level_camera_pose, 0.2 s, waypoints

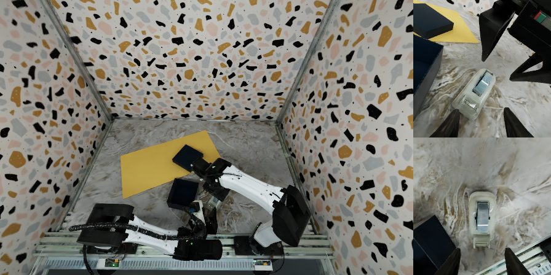R 65 762 311, 11 98 13, 81 -1 -58, 50. L 26 780 240, 33 34 88, 88 -45 -15, 50. Camera 879, 2 77 63, 100 -2 0
R516691328511598513581499442050 L507695310533534588588455485050

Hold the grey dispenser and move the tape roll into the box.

R518698329511599512581498441050 L509705315533535588588454486000
